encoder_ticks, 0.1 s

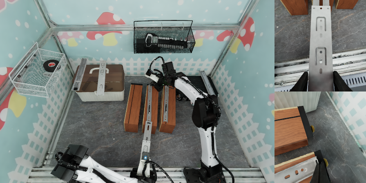R joints 20 130 115 -37 -23 -40, 532 -53 136, 42 54 -73, 88 -44 18, 0. L joints -111 95 73 -76 -36 -102, 3 24 135, 59 -9 -80, -16 -99 -1, 41. Camera -127 57 873, 63 -1 -78, 0 -100 1
2273,3523,3359,1630,1791,1589,0,789,3131,2883,1181,1640,885,41

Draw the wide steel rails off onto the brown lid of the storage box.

2276,3537,3348,1592,1801,1588,0,791,3132,2896,1168,1627,856,0
